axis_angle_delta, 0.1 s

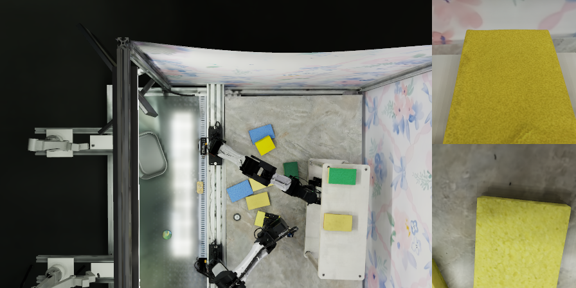R 275 -81 86, 23 8 -97, -15 -98 -12, 92. L 552 84 80, 90 -5 -43, -6 -100 0, 84. Camera 5 357 2005, 0 -2 -100, 100 0 0

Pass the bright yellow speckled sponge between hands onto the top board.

right position: 0.0 -0.1 -2.0; rotation: -0.56 0.79 -0.23 3.1; gripper: 9.3
left position: -6.1 0.0 3.4; rotation: -0.02 0.02 -1.00 7.9; gripper: 8.5
